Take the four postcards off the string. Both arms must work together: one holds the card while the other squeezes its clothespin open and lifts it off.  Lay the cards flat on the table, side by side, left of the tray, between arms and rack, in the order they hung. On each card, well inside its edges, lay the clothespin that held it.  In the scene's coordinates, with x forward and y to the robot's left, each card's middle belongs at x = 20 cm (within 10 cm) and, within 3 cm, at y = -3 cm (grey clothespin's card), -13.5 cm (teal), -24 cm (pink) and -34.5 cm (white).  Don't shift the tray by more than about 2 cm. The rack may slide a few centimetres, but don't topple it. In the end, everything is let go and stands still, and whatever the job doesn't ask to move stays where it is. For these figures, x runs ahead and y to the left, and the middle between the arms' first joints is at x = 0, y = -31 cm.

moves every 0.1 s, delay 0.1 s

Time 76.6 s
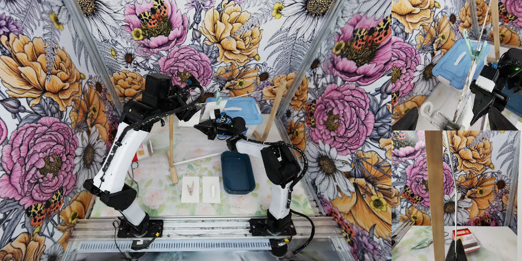C549 R502641381402481498498496600001 L504603379562540567559532426059

L500500500500500500460
L502501499500501500475
L503502498500501500482
L502502499499501501492
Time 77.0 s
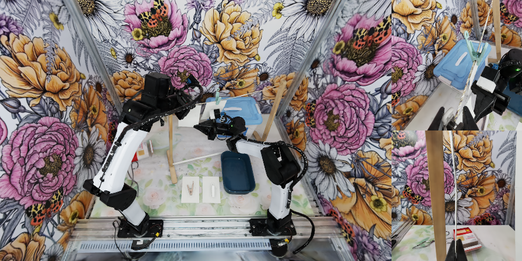C549 R502642381402481498498498600001 L503602379562540568559532426020

R501498499 L501503499499501501492
R501498499 L500502500500500501492
R501498499 L501502499
R501497499 L501502500
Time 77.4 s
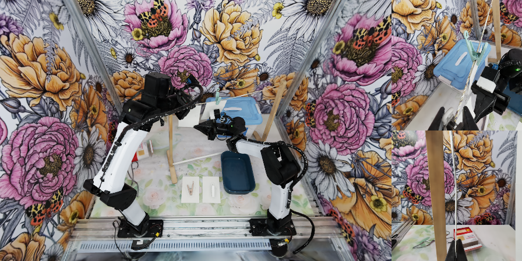C549 R502642381402481497498498600001 L503602379562540567559533426020

R501501500 L500502500
R500504500 L500502500
R500512500 L499502502502493499490
R500518501 L498501504504487497490
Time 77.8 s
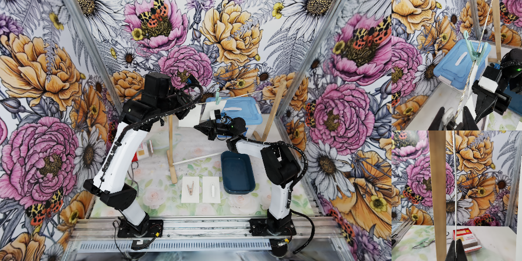C549 R503642381402480497498496600001 L503602379562539568559533427020

R499522502 L499494503505482497490
R498525504 L498486503504479496490
R498523505 L498481501502482496490
R498520505 L497477500503486495490
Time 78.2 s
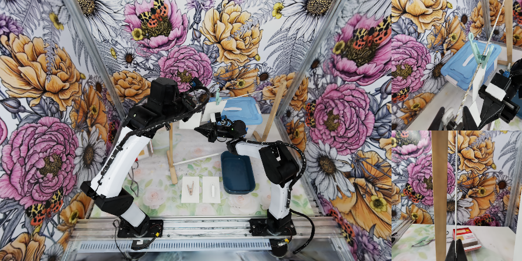C549 R503645380402480497498494600001 L506601378552536577568537437020

R498515504 L495478500502489495490
R498512504 L494483499501491496490
R498513505 L495485499501493497490
R498514505497500499499 L497487499501494498490
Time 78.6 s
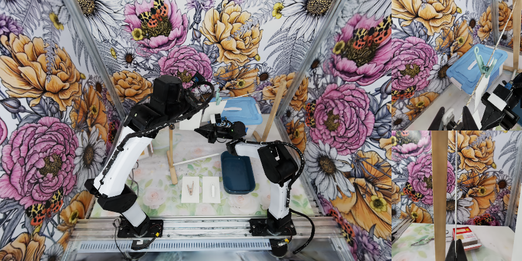C549 R503646380402479497498493600001 L506596378548533581573536442020

R498515505497500499499 L497487498501494498490
R498514505497500499499 L498487498501495497490
R499508503 L497490499500495497490
R500502501 L496492500500496497490
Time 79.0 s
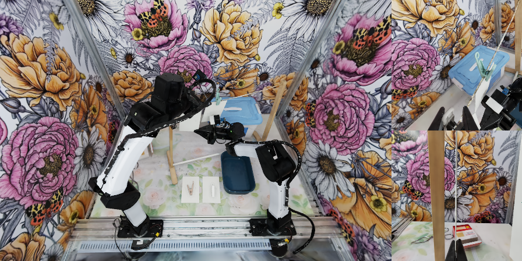C549 R503649381402480497498495600001 L506594377546532583574537444020

L496494501500496498490
L497495501500497498490
L498494501501497497490
L498494500501498497490
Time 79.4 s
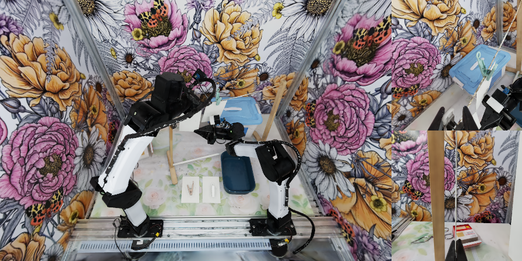C549 R503649381402480497498495600001 L506593377545533583575536445020

L498494500501498497490
L498494500
R500502501 L499494500
L499495499
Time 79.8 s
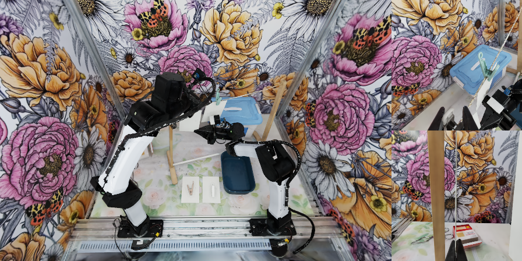C549 R503649381402480497498495600001 L505593377544533584577535446020

L500495499
L500497500
L500497500
L500497500
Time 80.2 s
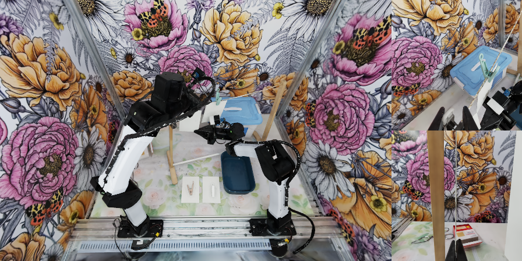C549 R503649381402480497498496600001 L505593377544532584577535447020

hold
hold
hold
R501506487498500499499 L504499486
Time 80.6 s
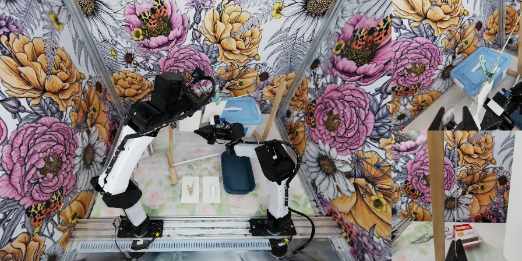C549 R503650381402480497498496600001 L505592377544531584577535447020

R502512474496499499499 L508499472
R504516463493499498499 L502508465496498501490
R505504458494498500499 L490516466493495501490
R506495458496499501499 L478526472489492502490
